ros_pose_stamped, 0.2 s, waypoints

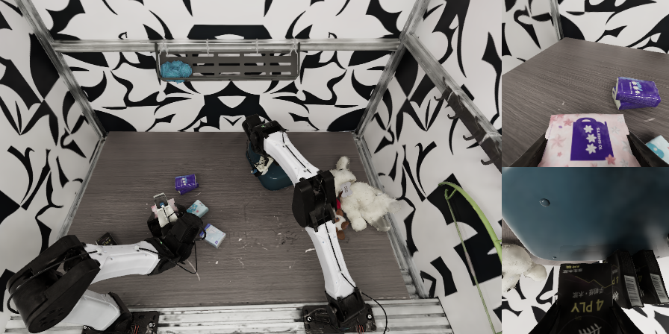R 520 -193 128, 43 -53 -73, 82 57 7, 37. L 311 212 99, 86 42 -31, 43 -90 -2, 64. Camera -117 -31 879, 61 -4 -79, -4 -100 2
right_pose: {position: {x: 0.5202, y: -0.1934, z: 0.1281}, orientation: {x: 0.439, y: 0.819, z: -0.142, w: 0.341}}
right_gripper: {position: 0.0371}
left_pose: {position: {x: 0.3107, y: 0.2119, z: 0.0985}, orientation: {x: -0.790, y: -0.172, z: -0.571, w: 0.139}}
left_gripper: {position: 0.0644}

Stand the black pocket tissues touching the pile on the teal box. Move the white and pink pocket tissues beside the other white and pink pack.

right_pose: {position: {x: 0.5135, y: -0.1988, z: 0.1254}, orientation: {x: 0.415, y: 0.823, z: -0.175, w: 0.345}}
right_gripper: {position: 0.0314}
left_pose: {position: {x: 0.3125, y: 0.2133, z: 0.0990}, orientation: {x: -0.773, y: -0.187, z: -0.589, w: 0.144}}
left_gripper: {position: 0.0584}
